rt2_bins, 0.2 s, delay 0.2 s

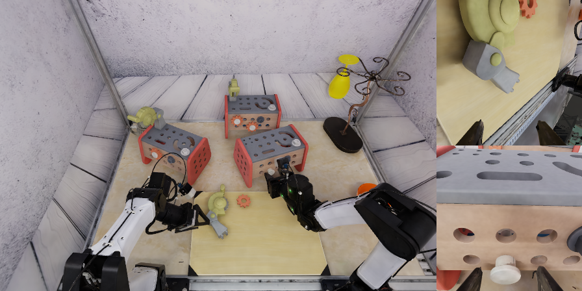R 375 -91 91, 89 30 -34, 32 -95 0, 51. L 175 172 104, 3 -72 -69, -5 -69 72, 51. Camera -125 94 848, 65 2 -76, 1 -100 -2

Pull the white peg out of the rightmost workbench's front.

0 128 128 128 128 128 128 126 128 128 128 128 128 128 118
